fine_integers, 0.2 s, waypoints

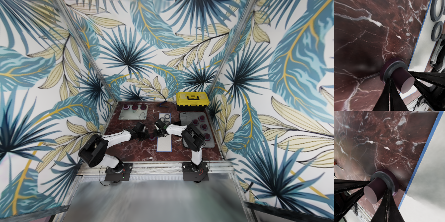R 261 37 32, 8 52 -85, 18 -84 -51, 0. L 250 97 32, 24 -45 -86, 22 -84 49, 0. Camera -110 -56 888, 62 -2 -79, -2 -100 2
26054,3671,3241,-25836,-2098,-1687,0,25040,9676,3179,26075,3693,2410,0

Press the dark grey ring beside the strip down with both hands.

26876,2592,6982,-25845,-2389,-1784,0,24435,10862,6104,26037,3578,2306,0
